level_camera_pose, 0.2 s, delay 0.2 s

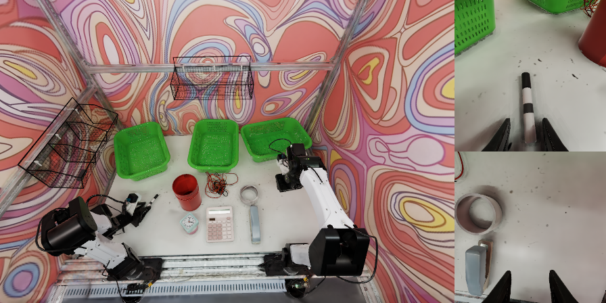R 230 713 394, -5 97 24, 98 1 19, 40. L -406 866 374, 49 47 73, 83 -1 -55, 33. Camera 881, -1 77 64, 100 1 0
R557678348495597524598501519040 L398717343549547573583499445033

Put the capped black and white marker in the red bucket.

R557678348494597524598501519040 L399717342549548573583499444031
